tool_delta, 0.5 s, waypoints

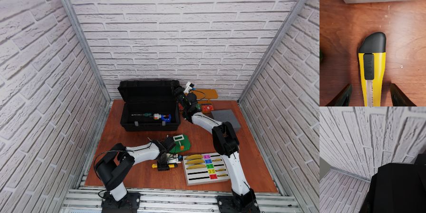R 75 584 699, -47 -30 83, -2 94 33, 7. L 18 875 283, 18 98 0, 4 0 -100, 57. Camera 894, -1 76 65, 100 2 0

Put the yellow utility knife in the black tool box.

R500500500500500500499 L500500500500500500443
